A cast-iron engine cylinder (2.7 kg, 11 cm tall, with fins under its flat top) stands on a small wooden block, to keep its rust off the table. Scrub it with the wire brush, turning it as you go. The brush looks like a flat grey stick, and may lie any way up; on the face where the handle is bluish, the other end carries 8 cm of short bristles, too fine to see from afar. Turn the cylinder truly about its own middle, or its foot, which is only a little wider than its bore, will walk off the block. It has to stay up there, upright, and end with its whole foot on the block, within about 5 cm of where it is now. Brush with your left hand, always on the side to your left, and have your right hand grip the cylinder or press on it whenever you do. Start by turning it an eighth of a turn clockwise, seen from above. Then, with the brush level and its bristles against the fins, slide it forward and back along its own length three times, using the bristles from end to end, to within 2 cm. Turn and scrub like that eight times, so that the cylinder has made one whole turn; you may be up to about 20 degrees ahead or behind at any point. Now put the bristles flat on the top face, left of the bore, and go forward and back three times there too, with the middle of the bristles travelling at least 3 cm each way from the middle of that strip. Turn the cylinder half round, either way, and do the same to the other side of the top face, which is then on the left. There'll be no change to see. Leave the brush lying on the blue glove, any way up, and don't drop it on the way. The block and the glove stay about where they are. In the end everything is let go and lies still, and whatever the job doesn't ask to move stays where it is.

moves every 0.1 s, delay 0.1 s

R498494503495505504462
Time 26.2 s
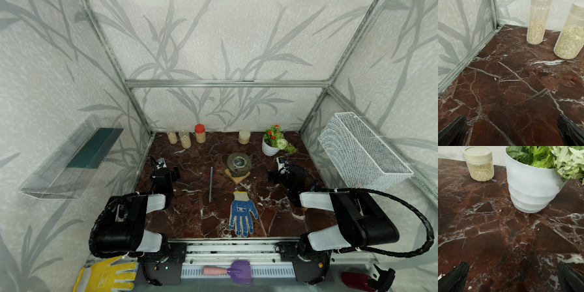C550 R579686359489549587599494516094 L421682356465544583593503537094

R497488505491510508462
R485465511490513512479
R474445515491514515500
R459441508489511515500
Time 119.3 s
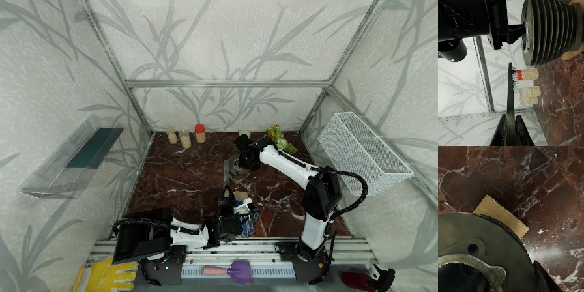C550 R536673354505595531598502478043 L506657318502506600493600495008

R510509504499504497490 L506512498500501500492
R510509504499504496490 L511522497499502500492
R510509504499504496490 L509529496
R510509504499504497490 L505527496
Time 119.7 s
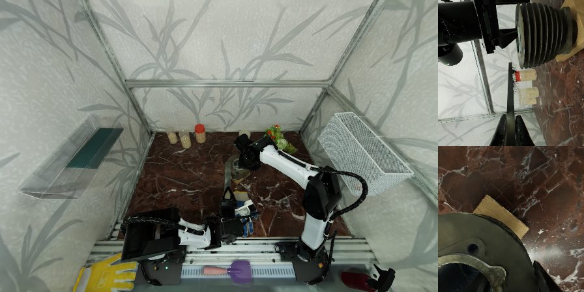C550 R536673354505595531598502478043 L508661318503506600492599494008

R510509504499504497490 L503517504500502498492
R510509504499504497490 L504515512500504501492
R510509504499504497490 L507513530499506505492
R510509504499504497490 L511513545499509508492
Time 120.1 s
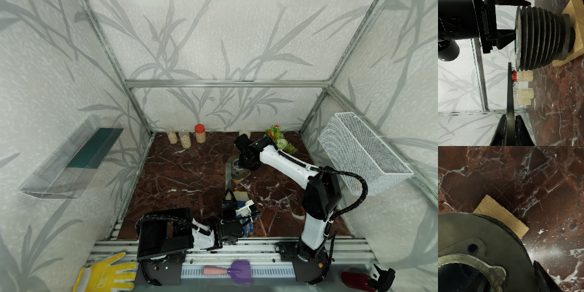C550 R536673354505595531598502478043 L509663320502504600501600496008

R510509504499504497490 L512513555498508509492
R510509504499504497490 L514514556497509509492
R510509504499504497490 L512514543497507509492
R510509504499504497490 L509514532497506508492
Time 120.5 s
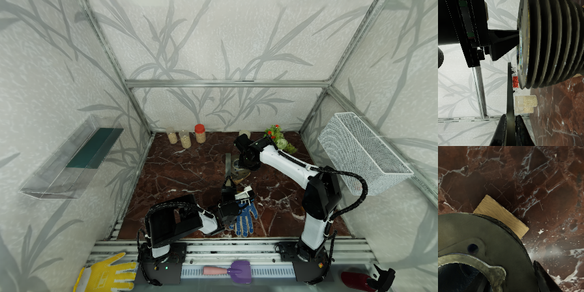C550 R536673354505595531598502478043 L509664338502503600500600497008

R510509504499504497490 L504513509497504508492
R510509504499504497490 L500513493497502507492
R510509504499504497490 L495513472497500507492
R510509504499504497490 L490512456497498506492
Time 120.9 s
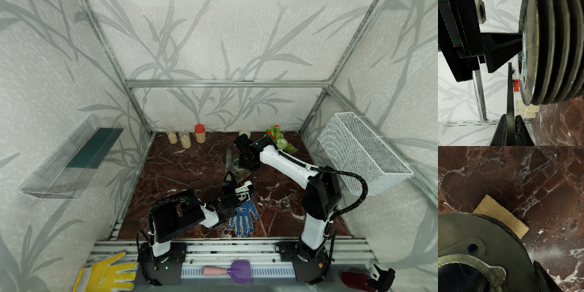C550 R536673354505595531598502478043 L510664339502503600500600497008

R510509504499504497490 L489513445496497507492
R510510504499504497490 L486513443496496508492
R510509504499504497490 L487513456497497508492
R510509504499504497490 L488514467497498509492
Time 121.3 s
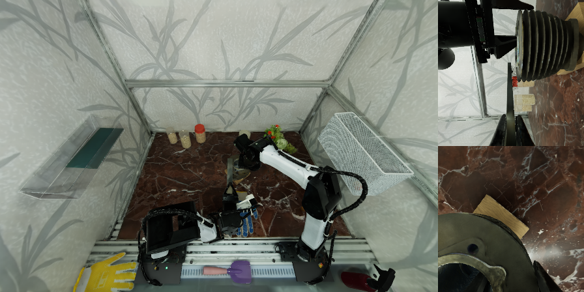C550 R536673354505595531598501479043 L510663321504504600501600496008

R510509504499504497490 L493513491498500508492
R510509504499504497490 L497511508498502508492
R510509504499505497490 L502512528498505509492
R510509504499505497490 L505512544499506509492
